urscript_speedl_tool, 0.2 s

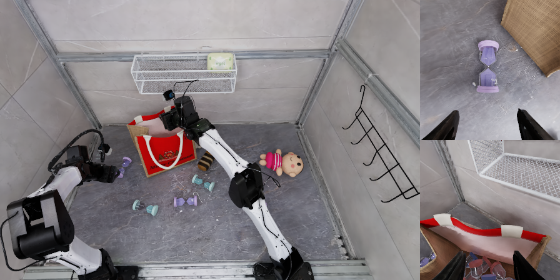R -186 629 663, -63 36 68, 75 8 65, 55. L -439 799 485, 13 83 54, 97 -1 -23, 66. Camera 897, 0 77 64, 100 1 0

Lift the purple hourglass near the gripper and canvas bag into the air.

speedl(in_tool([0.048, -0.002, -0.016, -0.01, 0.13, -0.01]), a=5) # right
rq_move(97) # right
speedl(in_tool([0.000, 0.000, 0.000, 0.00, 0.00, 0.00]), a=5) # left
rq_move(68) # left
